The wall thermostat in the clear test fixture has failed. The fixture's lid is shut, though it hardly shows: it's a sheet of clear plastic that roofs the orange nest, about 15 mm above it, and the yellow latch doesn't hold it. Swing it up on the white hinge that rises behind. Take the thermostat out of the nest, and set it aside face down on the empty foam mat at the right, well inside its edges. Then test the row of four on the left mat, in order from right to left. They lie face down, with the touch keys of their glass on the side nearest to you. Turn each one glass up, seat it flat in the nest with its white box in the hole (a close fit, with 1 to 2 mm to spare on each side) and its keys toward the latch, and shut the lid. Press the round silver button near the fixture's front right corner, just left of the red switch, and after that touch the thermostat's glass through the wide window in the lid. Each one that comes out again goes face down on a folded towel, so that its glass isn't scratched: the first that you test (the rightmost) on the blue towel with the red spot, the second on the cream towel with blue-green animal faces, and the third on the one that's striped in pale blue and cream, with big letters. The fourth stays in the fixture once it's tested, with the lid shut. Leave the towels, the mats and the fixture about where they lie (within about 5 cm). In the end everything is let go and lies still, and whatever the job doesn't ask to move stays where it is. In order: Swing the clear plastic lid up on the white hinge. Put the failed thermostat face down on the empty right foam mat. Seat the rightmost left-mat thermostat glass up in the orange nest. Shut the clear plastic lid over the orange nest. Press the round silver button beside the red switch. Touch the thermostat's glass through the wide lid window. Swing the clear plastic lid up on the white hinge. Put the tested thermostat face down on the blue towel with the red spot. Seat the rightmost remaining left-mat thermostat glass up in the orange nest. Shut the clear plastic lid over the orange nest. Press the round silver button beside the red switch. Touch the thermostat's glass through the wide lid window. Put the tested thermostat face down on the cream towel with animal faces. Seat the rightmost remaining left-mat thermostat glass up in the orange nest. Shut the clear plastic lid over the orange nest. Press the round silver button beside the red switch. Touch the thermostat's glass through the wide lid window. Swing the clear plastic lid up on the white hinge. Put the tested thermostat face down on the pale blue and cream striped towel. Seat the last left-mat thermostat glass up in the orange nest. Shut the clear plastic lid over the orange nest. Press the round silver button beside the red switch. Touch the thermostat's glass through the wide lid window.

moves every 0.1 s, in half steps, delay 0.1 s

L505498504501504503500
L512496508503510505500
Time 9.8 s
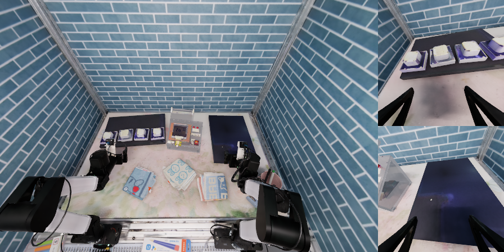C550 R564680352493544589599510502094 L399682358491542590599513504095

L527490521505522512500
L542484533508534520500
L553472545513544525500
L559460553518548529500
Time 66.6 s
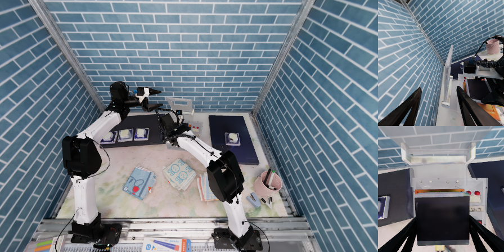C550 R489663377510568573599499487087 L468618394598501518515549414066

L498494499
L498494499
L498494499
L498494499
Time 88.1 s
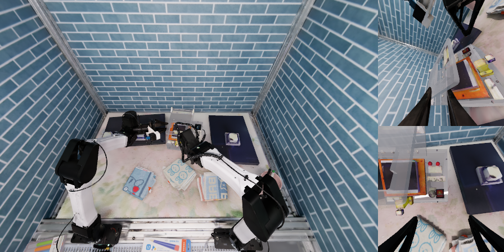C550 R512664352511574567599498485093 L474652376597511520498592460029

R496500505 L501348509521506481500
R497502503 L500352506526508483500
R497504501 L502344513516506482500
R500506500 L501354509520506483500
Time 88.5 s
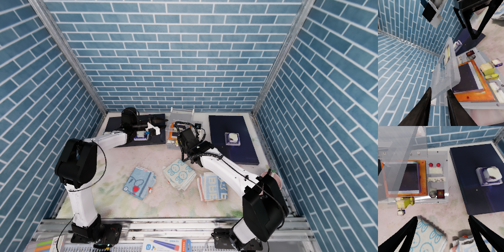C550 R511663353511573567599499485093 L474647378598510519500587452029

R500506500 L501356509524506485500
R488502511 L503358518514504483500
R478500522502500501500 L505346529499504483500
R481498519 L504352527506504483500
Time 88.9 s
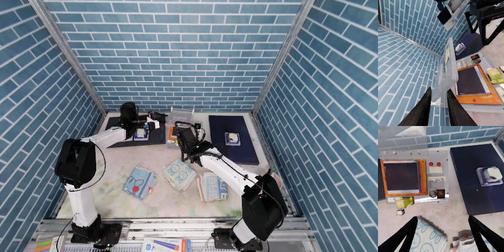C550 R510663355511573567599499485093 L475637382598508519504584445029

R486498510 L501384515509504486500
R473490525 L502412513502506488500
R454484546506500500500 L503408522496506486500
R439482558507500498500 L505394531494504485500
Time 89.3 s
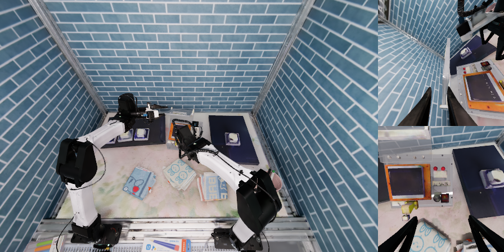C550 R506662359510572568599500486093 L476629385598507518506578437029

R440488556506502496500 L501394528496504486500
R447486554506504496500 L501400523498504487500
R449486555506504496500 L500404521502504488500
R467490538504504495500 L498410512508504488500
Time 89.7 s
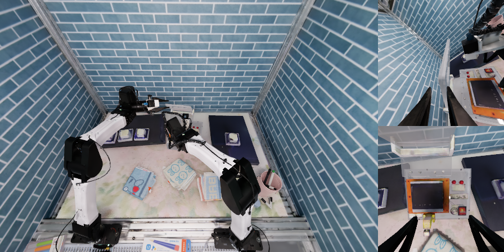C550 R494659370509570571599501487093 L477624391598507519509568427029

R472500535502504494500 L497416503514504490500
R477508532500504494500 L495422496520504490500
R478510535502504494500 L495420496525504489500
R488522523 L495420496528506490500
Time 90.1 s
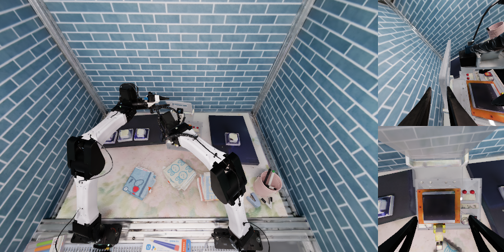C550 R488658377509568572599501486093 L477623392598508519510562422029

R500530513 L495420496530506491500
R503528511 L495422496530506491500
R505526512 L496424494533504490500
R506526515 L496422494533504490500
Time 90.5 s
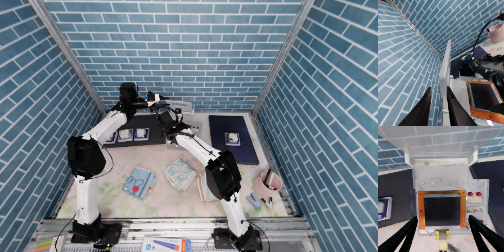C550 R488662379510569572599500486093 L477623393598508519510561422029

R508526515 L496424494533504490500
R510528514 L496424494533504490500
R511530512 L496432492532504492520
R511534510 L498446493525504493519
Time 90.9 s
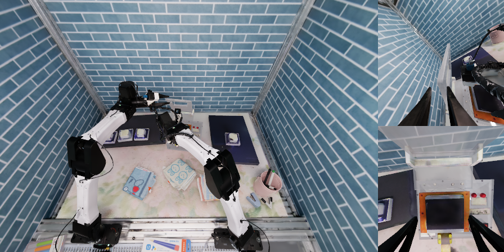C550 R486663380510568573599501486093 L477617393598504518511566426038

R512530508 L498468493516504495510
R513528506 L498492493507502498500
R513524504
R515522505 L498504499
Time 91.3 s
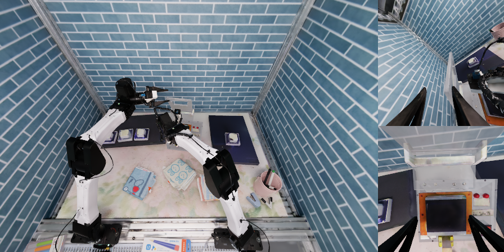C550 R486664381509568573599501486093 L477612392599500516511572432048

R516522503 L498506499
R514522502 L498506499
R514520502 L498506499
R508510502 L498506499
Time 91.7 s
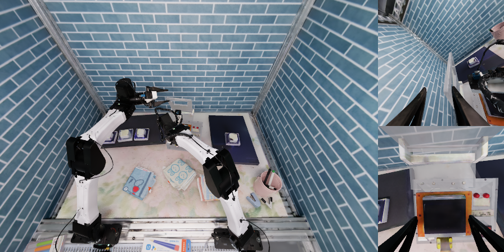C550 R488667381511569572599500486093 L477612392599500516511573432048

R504502501 L498504499
L497504501
L499506502
L499506502
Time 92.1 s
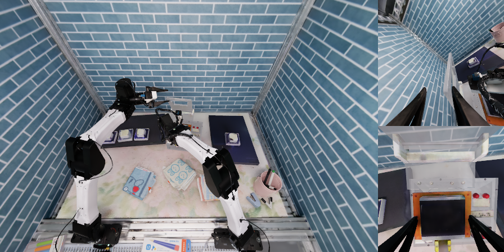C550 R488667381512568572599499485093 L477612391599500516511572432048

L499506502
L499504502
hold
hold
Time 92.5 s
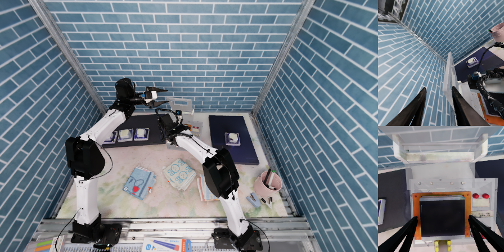C550 R488667381512568572599499485093 L477613391599501516511572431048

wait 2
R500502500
R500504500
R502510501498500499500
R502516501
R499520502496500499500
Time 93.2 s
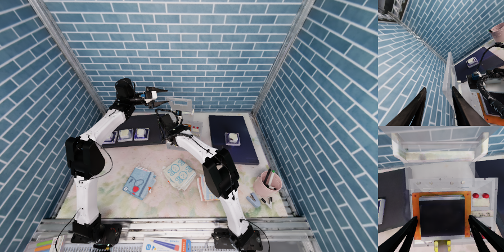C550 R488667381512568572599498485093 L477613392599501517511571431048

R499524502
R499520504496500499500
R499518504
R499516504496500499500
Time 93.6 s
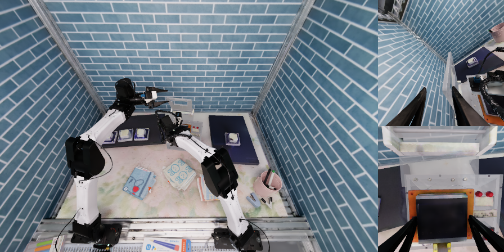C550 R488671381513569571599497485093 L477613392599501517511571431048

R499516504
R499518504
R500500500
hold
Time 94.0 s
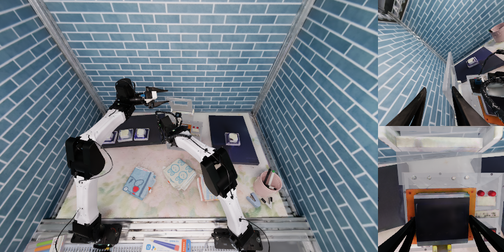C550 R488672381513570570599496485093 L477613392599501517511571431048

R501498498
hold
R501496496
R501496496
R501496496500500500460
R501496496500500500460
R501496496500500500460
R503496497500500500460
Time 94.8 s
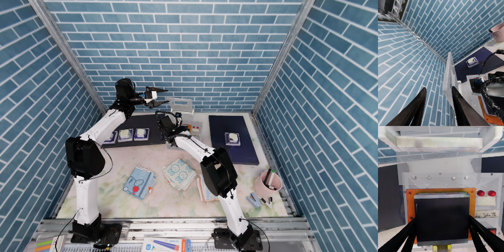C550 R488672381513570570599496485087 L477613392599501517511571431048

R503496497500500500460
R503496497
R501496496
R498484499503500503490 L491500501
R497472503506500506490 L482502503
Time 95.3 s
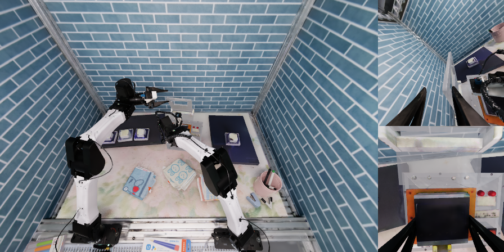C550 R488672381513570571599496485087 L477613392599501517511571431048

R494458504510500509490 L456506507
R492444504511498510490 L436508509
R489434501511498510490 L432514503492500498525
R490426497511498510490 L434518497482500496525
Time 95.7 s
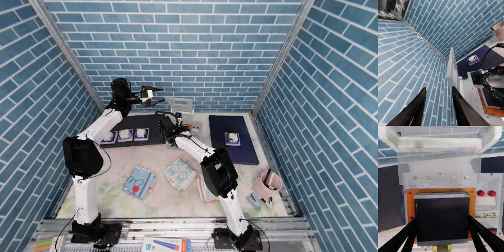C550 R488672381513569571599497485087 L468614395598501520514571431060

R491416495511500510490 L457520482469502492513
R490406491511500510490 L474508470460502487500
R489388482511500510490 L483500463454500485500
R488370471511500510490 L485494462453498483500
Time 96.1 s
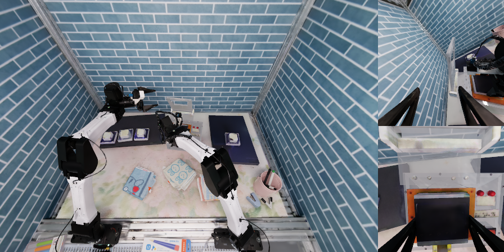C550 R488671380513570571599497486087 L460620395597501524519556419072

R488362465512498514490 L483494463451496482500
R488364460512496521490 L479500468449494481500
R488384465512492533490 L476504471448494479500
R483410467510488545490 L475506473446492478500
